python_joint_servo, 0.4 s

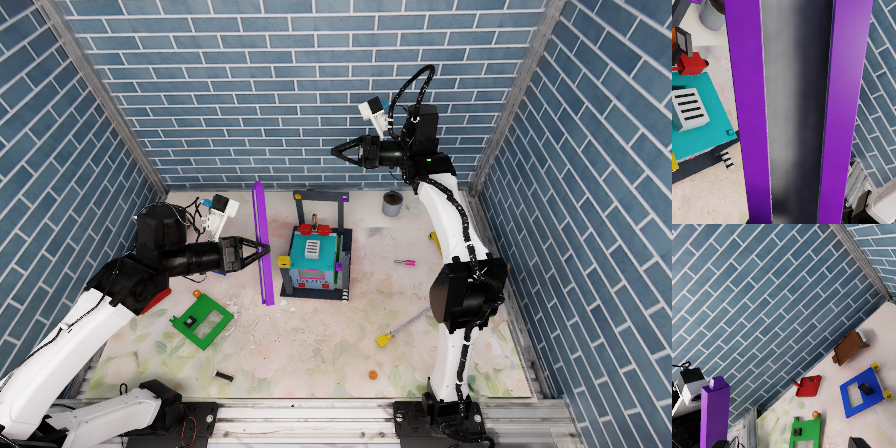R joints 8 113 118 -20 -74 27, 456 -87 414, 14 99 -7, 73 -15 -67, 55. L joints -26 63 65 -30 35 -31, 259 78 323, 41 -82 -39, -47 -56 68, 30. Camera -120 -86 875, 63 1 -78, 0 -100 -2
right.servo_j([0.135, 1.974, 2.067, -0.355, -1.299, 0.477])
right.gripper.move(0.055)
left.servo_j([-0.445, 1.108, 1.140, -0.529, 0.605, -0.538])
left.gripper.move(0.030)

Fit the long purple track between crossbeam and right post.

right.servo_j([0.136, 1.977, 2.055, -0.307, -1.281, 0.488])
right.gripper.move(0.056)
left.servo_j([-0.347, 1.257, 1.160, -0.001, 0.844, -0.787])
left.gripper.move(0.000)
